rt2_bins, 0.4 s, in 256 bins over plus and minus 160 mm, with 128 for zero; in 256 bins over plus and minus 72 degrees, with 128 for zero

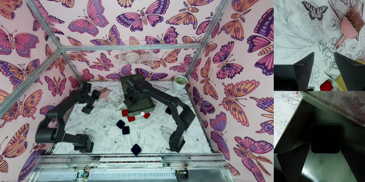R 291 -25 169, 28 24 -93, 66 -75 1, 66. L 307 298 107, 32 -1 -95, 87 -38 30, 45. Camera -133 -50 799, 63 0 -77, -1 -100 -1

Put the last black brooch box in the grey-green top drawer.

0 128 127 127 128 128 128 67 128 128 128 128 128 128 121
